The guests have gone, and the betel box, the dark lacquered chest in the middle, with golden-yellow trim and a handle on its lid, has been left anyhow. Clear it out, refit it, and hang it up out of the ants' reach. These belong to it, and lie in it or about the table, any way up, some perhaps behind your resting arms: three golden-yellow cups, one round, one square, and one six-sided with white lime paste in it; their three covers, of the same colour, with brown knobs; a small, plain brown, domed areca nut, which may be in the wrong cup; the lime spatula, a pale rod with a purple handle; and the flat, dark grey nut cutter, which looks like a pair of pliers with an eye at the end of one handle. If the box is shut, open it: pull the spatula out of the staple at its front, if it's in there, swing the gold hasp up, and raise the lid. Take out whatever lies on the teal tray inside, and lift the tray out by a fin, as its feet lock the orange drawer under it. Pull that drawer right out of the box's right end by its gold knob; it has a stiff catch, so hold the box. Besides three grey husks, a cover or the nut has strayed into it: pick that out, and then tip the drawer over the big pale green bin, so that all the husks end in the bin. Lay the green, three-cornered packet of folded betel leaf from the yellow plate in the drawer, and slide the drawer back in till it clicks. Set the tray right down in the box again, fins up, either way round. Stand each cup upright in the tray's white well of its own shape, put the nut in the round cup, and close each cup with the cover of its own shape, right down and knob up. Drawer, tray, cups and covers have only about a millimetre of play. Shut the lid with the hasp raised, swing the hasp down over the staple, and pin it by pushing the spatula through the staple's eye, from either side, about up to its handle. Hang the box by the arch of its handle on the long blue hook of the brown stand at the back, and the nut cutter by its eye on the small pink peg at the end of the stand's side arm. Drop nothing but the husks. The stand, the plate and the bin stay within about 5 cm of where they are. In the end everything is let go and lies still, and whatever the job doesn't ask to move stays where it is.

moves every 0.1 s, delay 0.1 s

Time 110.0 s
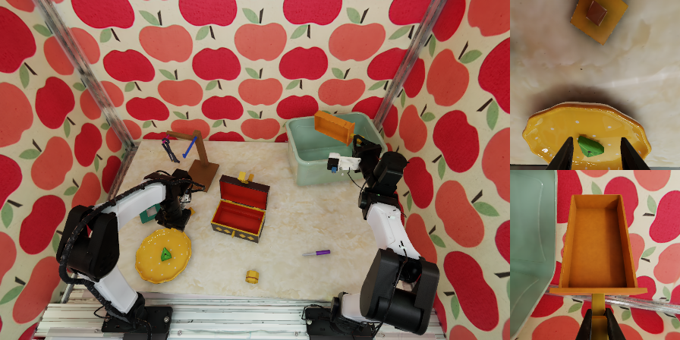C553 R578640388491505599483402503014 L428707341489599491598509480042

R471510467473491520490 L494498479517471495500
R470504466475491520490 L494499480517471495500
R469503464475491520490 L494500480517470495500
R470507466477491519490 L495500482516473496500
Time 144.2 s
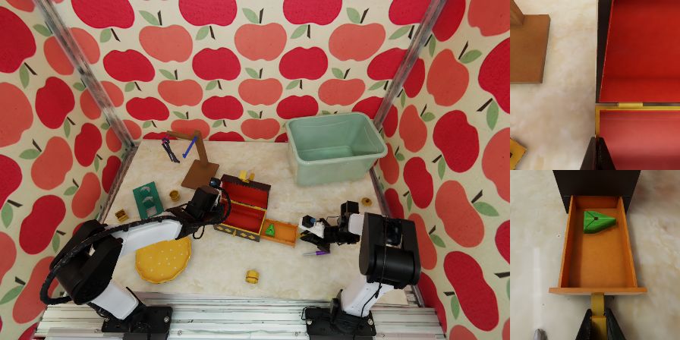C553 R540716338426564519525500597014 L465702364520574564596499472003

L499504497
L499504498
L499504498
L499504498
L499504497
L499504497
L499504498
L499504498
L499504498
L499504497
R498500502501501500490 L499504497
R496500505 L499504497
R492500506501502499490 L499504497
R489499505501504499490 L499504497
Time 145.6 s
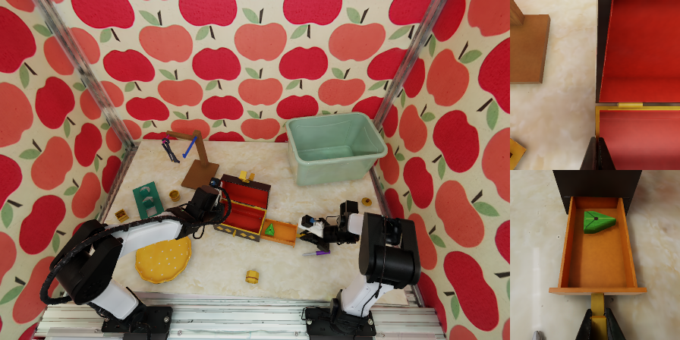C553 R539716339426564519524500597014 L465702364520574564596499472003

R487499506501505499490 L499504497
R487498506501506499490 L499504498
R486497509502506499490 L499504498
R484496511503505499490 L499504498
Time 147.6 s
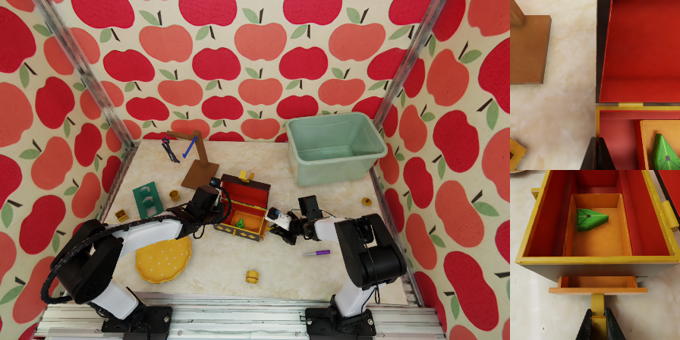C553 R512715345427565521528501596014 L464702364519574565596499472003

R488498505501500501490 L499504497
R488498504 L499504497
R490498503 L499504497
R493498502 L500503497
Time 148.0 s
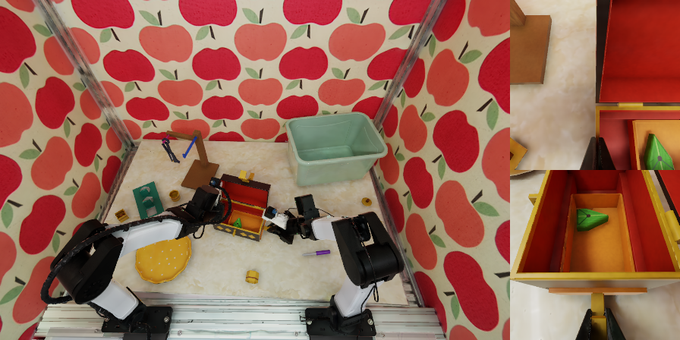C553 R510715346427565521528501596014 L464702364519574565596499472003

R493498502 L500503497
R493498502 L499504497
R493498502 L499503497
R493498502 L499503497
R493498502 L500503497
R493498502 L499503497
R493498502 L499503497
R493498502 L499503497
R493498502 L499503497
R493498502 L499503497
R493498502 L499503497
R496499501 L499502498499500500497
R498499500500500500490 L500501500
R498499500500500500515 L500500500500500500517
R498499500500500500515 L500500499500500500517
R498499500500500500514 L500499500500500500513
R501498504 L502486507505499497500
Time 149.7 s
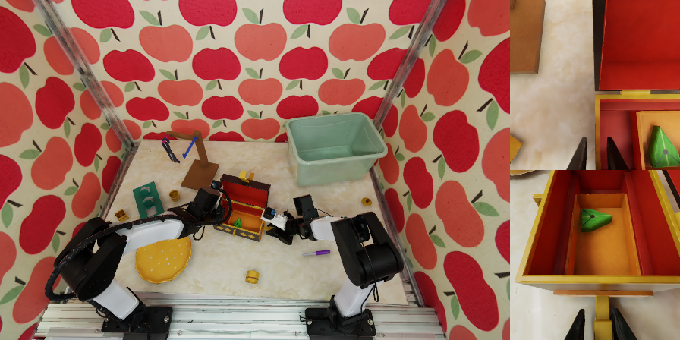C553 R509716345427566519527502596027 L463707362518579559596500471018

R510493498499501500500 L505473508507501496500
R517489491497500500500 L507465507506502496500
R522481493500500500500 L505452510508508495500
R524473498504500501500 L501439515510512493500
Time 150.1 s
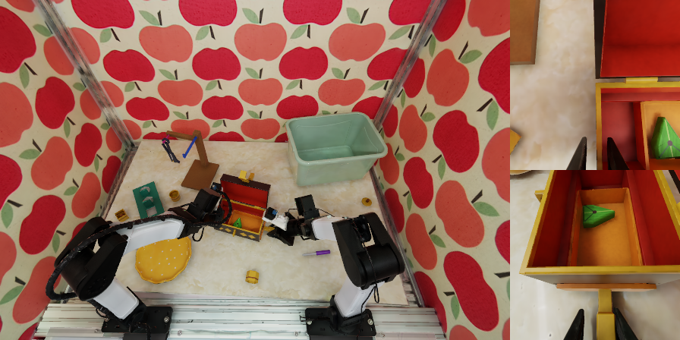C553 R512715344428567517528506596028 L463708360517581556595500470019

R516477500506499501500 L488444520512516493500
R508485500505498501500 L476454522512519494500
R502492498503497500500 L472468518511520496500
R501494499503498500500 L470478513510522497500
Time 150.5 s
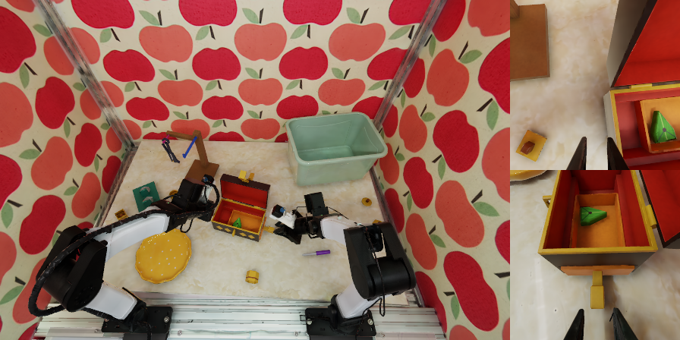C553 R516711344427566519529504596028 L456700363527580554592496461019

R501493501504498501500 L471484508509523498500
R501493502504499501500 L469484509510523498500
R501493502503499501500 L479481509511519498500
R501494502 L479481510511519498520
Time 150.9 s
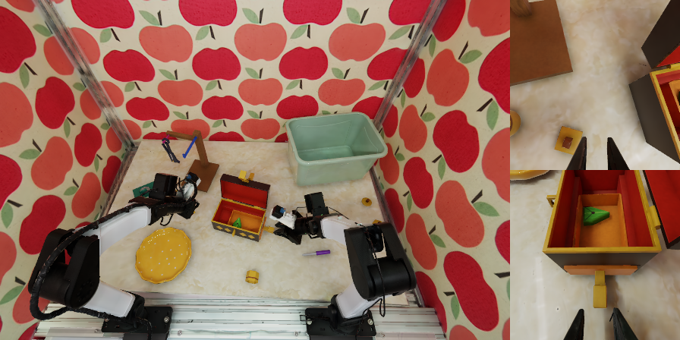C553 R516710343427566519528503596028 L442701365535580549586493449019

R501497501 L476483512511518498520
L470484514511519498511
L474483517511515498500
L476480519512517498500
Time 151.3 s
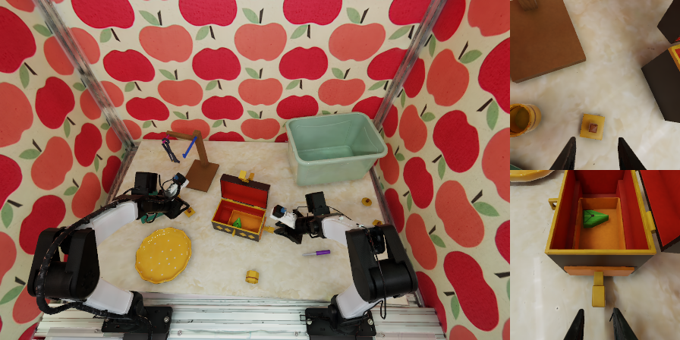C553 R517709344427565519527502596028 L429702366543579544579490440038

L474479519512518498500
L468481520512519498500
L473482516511515499500
L474483514511516499500
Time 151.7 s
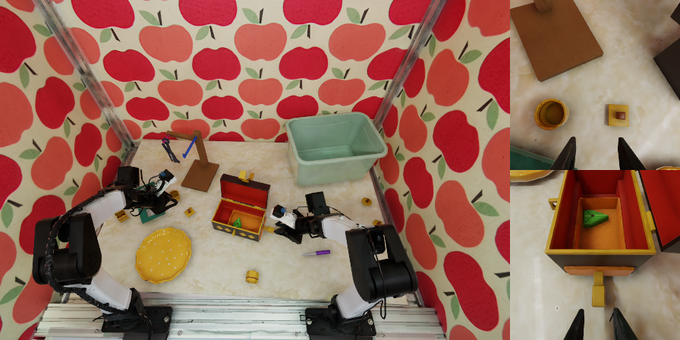C553 R517709344427565519527502596028 L420702370549577541573489432038

L473483514510517499500
L466484518511517498500
L471485514510514499500
L472486510509515499500
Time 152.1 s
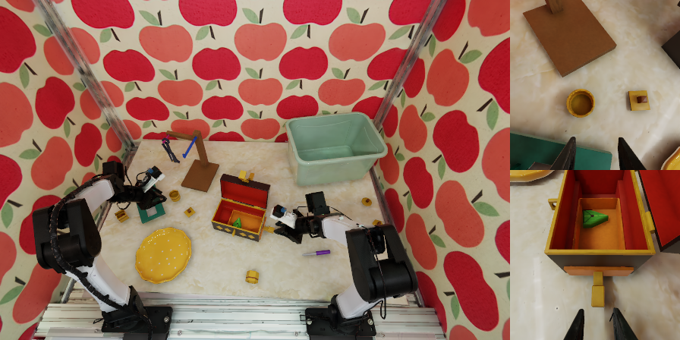C553 R517709344427565519527502596028 L407702374555575537565490424038

L473485510509516499500
L471485514509516498500
L472487510508514498500
L478488508508511499500
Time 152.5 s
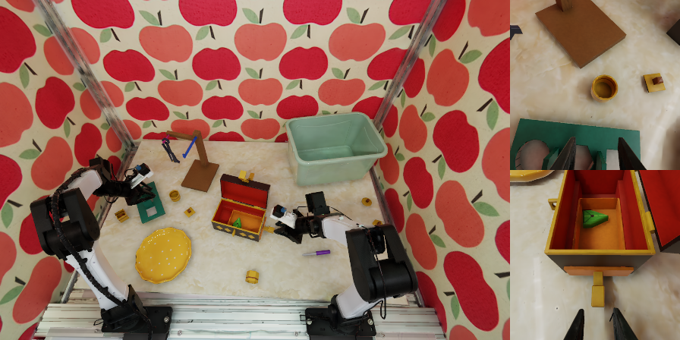C553 R517709344427565519527502596028 L398701378559574532556491418038

L486487507508509500500
L491487509508506500500
L491487510508505500500
L491488511508503500500
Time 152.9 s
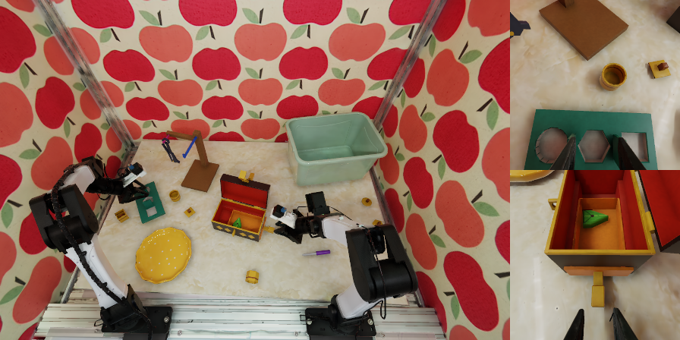C553 R517709344427565519527502596028 L392701379561574530551493414038

L491488511508503500500
L491488511508502500500
L491488512508502501500
L491488512508502501500
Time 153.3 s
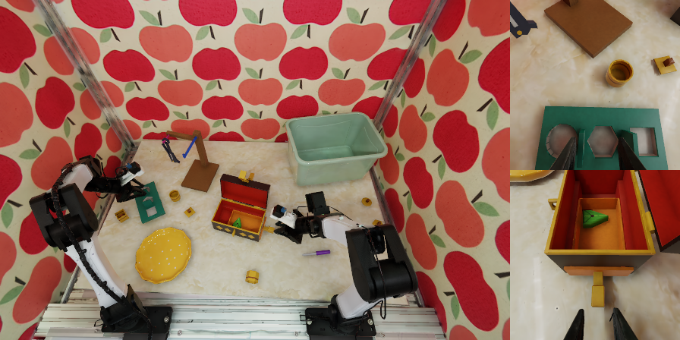C553 R517709344427565519527502596028 L390701381561574530550494414038

L494488510507502500500
L496488508507502500500
L497488507506502500500
L498488507506502500500
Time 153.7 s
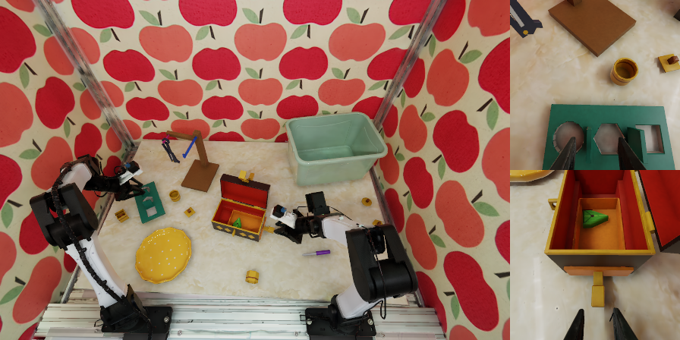C553 R517709344427565519527502596028 L389701382560574531550495413038

L498488507507501500500
L498489507507501500500
L498490506506501500500
L498490505505501500500
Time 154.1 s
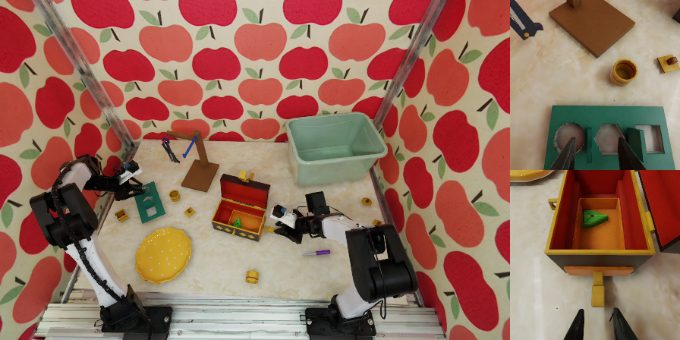C553 R517709344427565519527502596028 L389701382561573531549496413038

L499492504504501501500
L499494503
L500496501
L500497501
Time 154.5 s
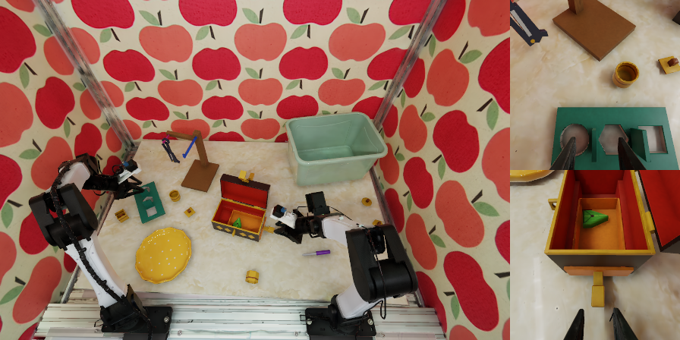C553 R517709344427565519527502596028 L388700383562572533548498412038

L500497501
L500497501
L500497500
L500497500
L500497500
L500497500
L500497500
L500497500
L500498500
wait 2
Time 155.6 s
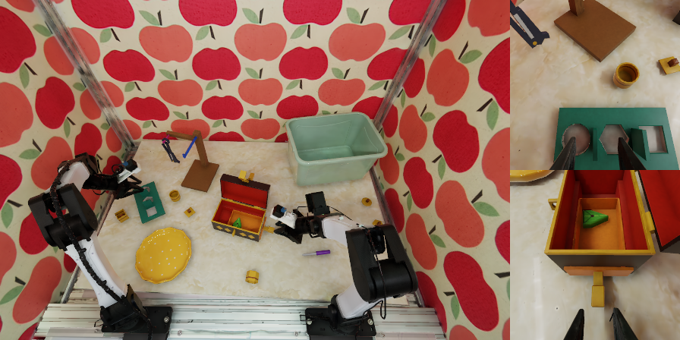C553 R517709344427565519527502596028 L388699383561572533548499412038

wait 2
L499503503501499500500
L497506506503499501500
L497513505503500501500
L499520503
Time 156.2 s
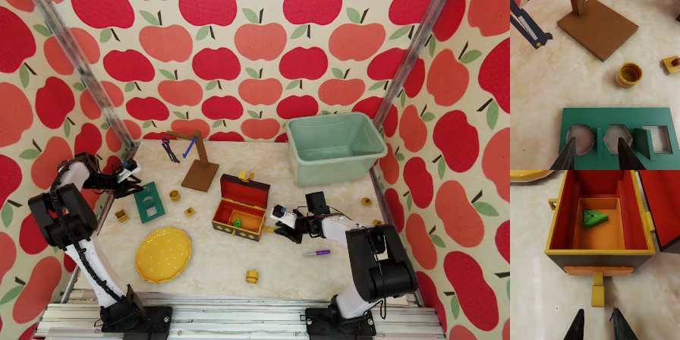C553 R517709344427565519527502596028 L387699384560572535548503412038

L501521500
L502524497
L502525497497500498500
L502527496496499498500
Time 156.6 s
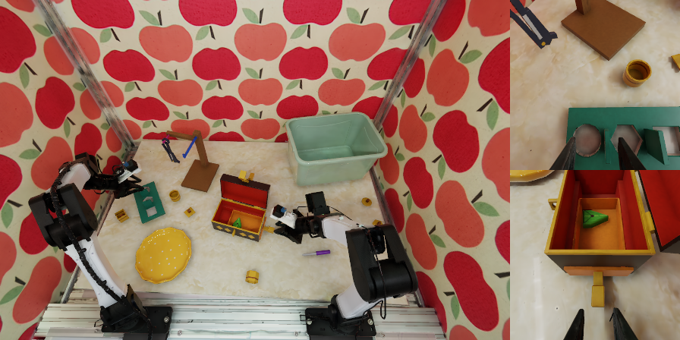C553 R517709344427565519527502596028 L387701386559572538548506413038

L503527496496500498500
L503528495496500497500
L503528494495500497500
L504529492494499496500
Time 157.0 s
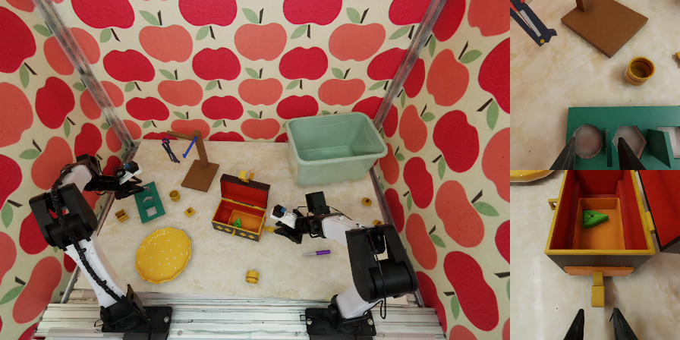C553 R517709344427565519527502596028 L387702386559571538548508413038

L505530491493500496500
L505529492493500496500
L504526493494500496500
L504525493494500496500
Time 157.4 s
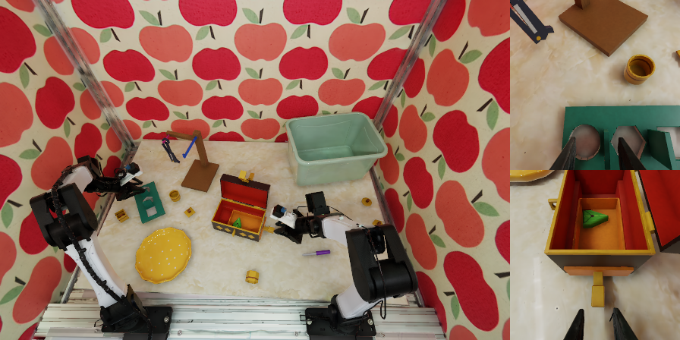C553 R517709344427565519527502596028 L387704385559571538548507413038

L504525493494500496500
L504525493494500496500
L504525493494500496500
L504522494494500497500
L502512496496500498500
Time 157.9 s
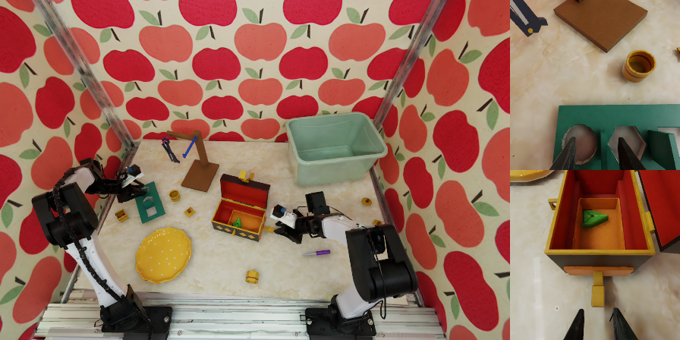C553 R517709344427565519527502596028 L388709384561572535548501412038

L501502499
L500497500
L500497500
L500497500
L500497500
L500498500
L500497501
L500497501
L500498501
L499498501
L499498501
L499498501501499500461
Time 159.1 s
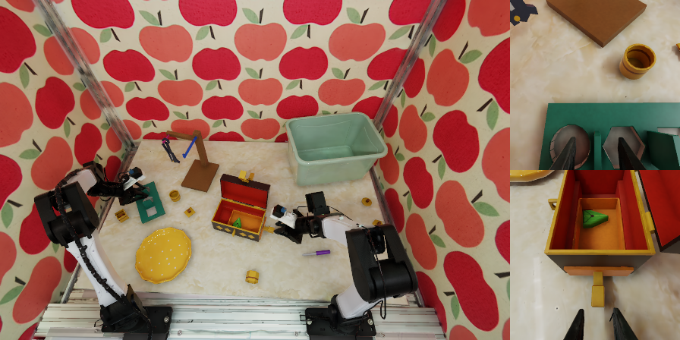C553 R517709344427565519527502596028 L388710383561572534548500412038

L500498501501500500461
L500498501501500500483
L500498500
L500498500
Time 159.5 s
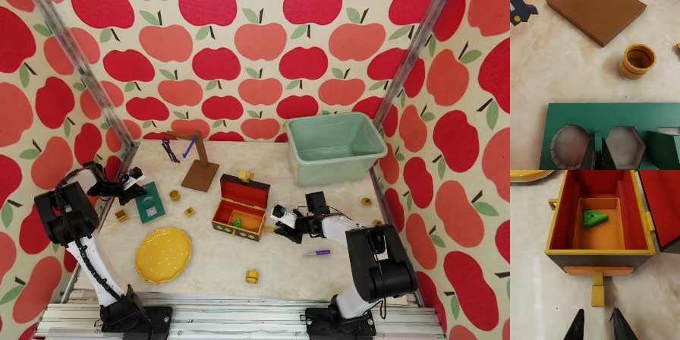C553 R517709344427565519527502596028 L388710384561572534548500412004

hold
L498483504501499501496
L496469507502497502496
L507459500504493502496
L520453491505489503496
L530458480503487502496
L533468481502487501496
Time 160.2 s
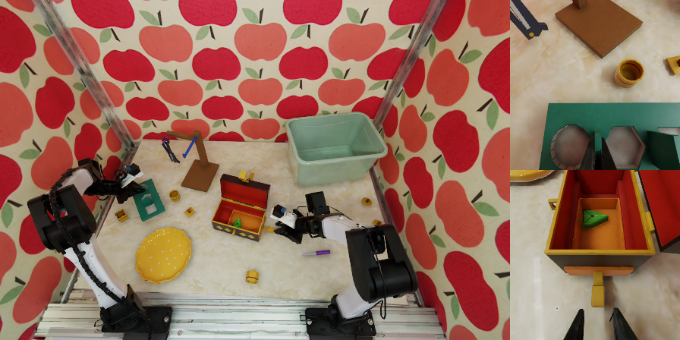C553 R517709344427565519527502596028 L393699379558571539555501416004

L530480484501487501496
L517492490500488501496
L516493489500487501496
L517489489501486502496
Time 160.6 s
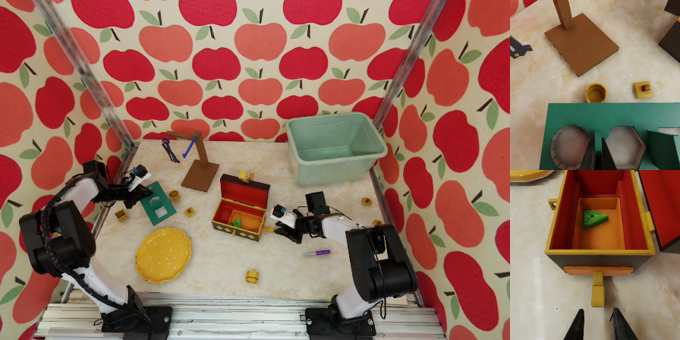C553 R517709344427565519527502596028 L403694372557570543561499421004

L524486484501485502496
L517486491502488502496
L516486494503485503496
L516490492502482504496
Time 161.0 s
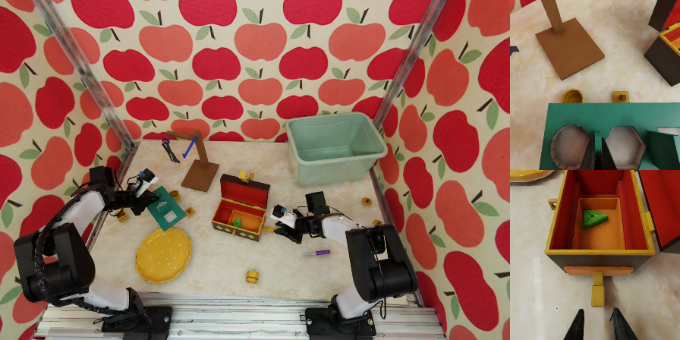C553 R517709344427565519527502596028 L412690365553571547568497427004

L519493488501480504496
L524488489503479504496
L523487495505476503496
L522489497505475503496
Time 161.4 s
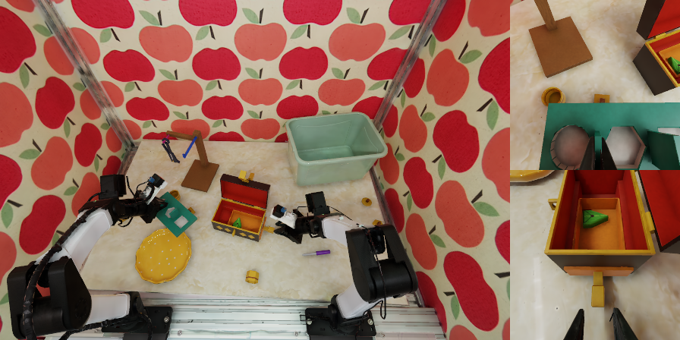C553 R517709344427565519527502596028 L423688357546573551577497436004

L522489500505475502496
L522488504506476501496
L524487506507476501496
L515488510508479500496
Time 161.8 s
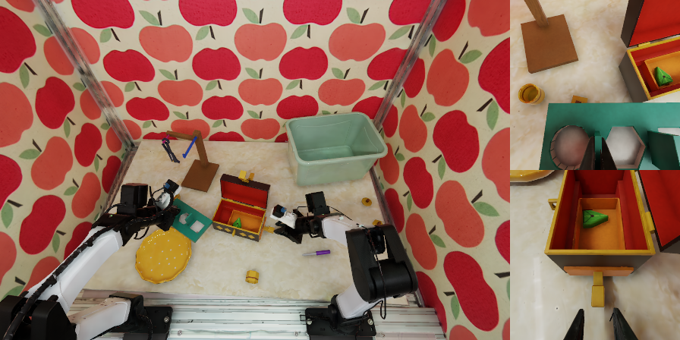C553 R517709344427565519527502596028 L435687350538575555584497446004

L516487513508480500496
L519486516508481500496
L528484516508482501496
L524482518509485500496
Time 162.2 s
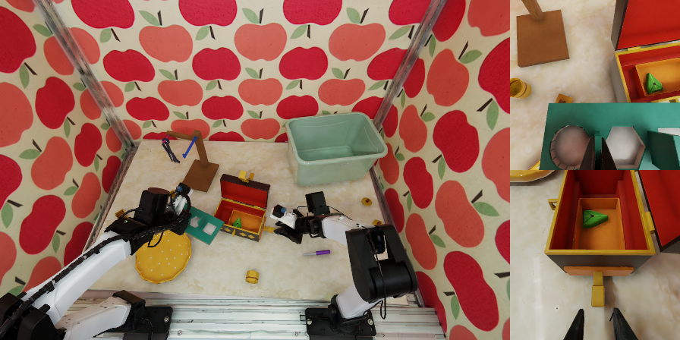C553 R517709344427565519527502596028 L445688346531577556589498454004

L523476526511484499496
L525472531512483498496
L533471533512483498496
L528473529512486497496
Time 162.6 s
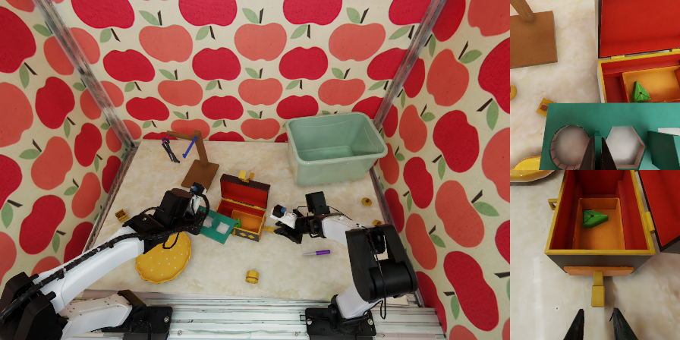C553 R517709344427565519527502596028 L455687347527577558591499459004

L527474529512486496496
L528475530513486495496
L532474531513487495496
L536478529513489494496
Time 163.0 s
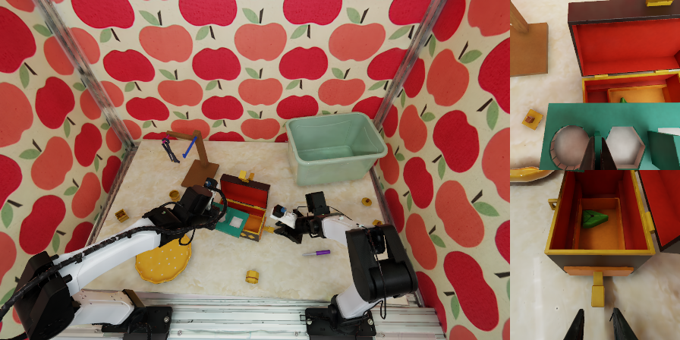C553 R517709344427565519527502596028 L468685351524576560593499464004

L536481529513490492496
L525481527513490493496
L518487525513491493496
L513492523513492493496
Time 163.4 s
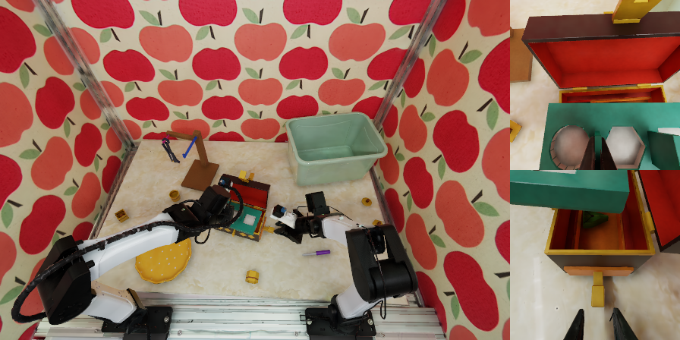C553 R517709344427565519527502596028 L475686352524575561594498466004

L510497522512492494496
L506504519510493496496
L502507516509493498496
L500505515509493499496
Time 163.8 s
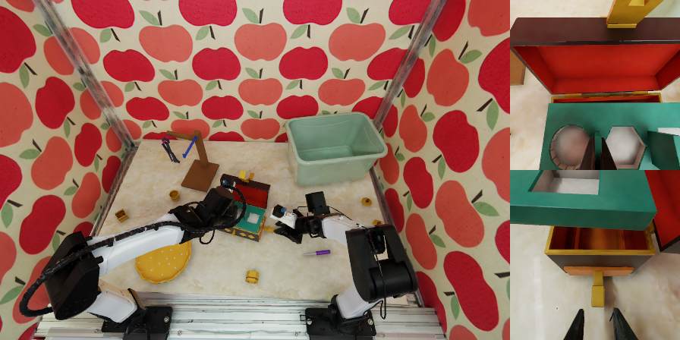C553 R517709344427565519527502596028 L478689354525574563594496467004

L500501515509494499496
L499498514509494499496
L498498513508494499496
L498500513508494500496
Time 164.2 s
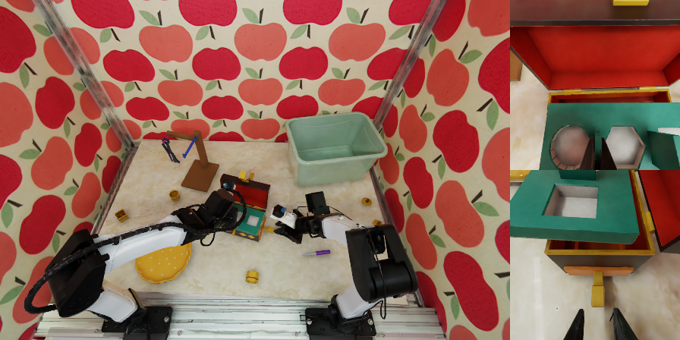C553 R517709344427565519527502596028 L477692353524574562594497467004

L497501513508494500496
L498499513508494500496
L499497514508494499496
L499495514508494499496
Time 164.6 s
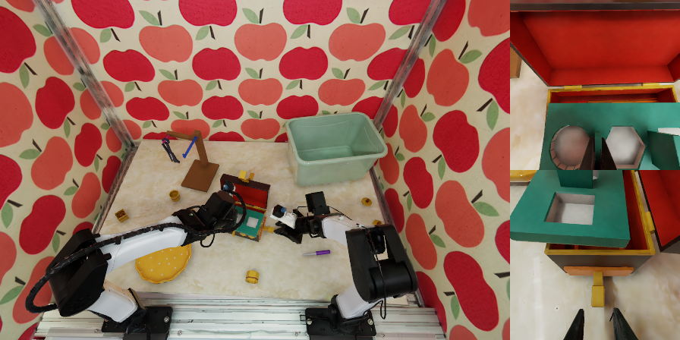C553 R517709344427565519527502596028 L477694353524575562595497467004

L499495514508494499496
L499495514509494499496
L499495514509494499496
L499494513508495499496
L500493511507496499496
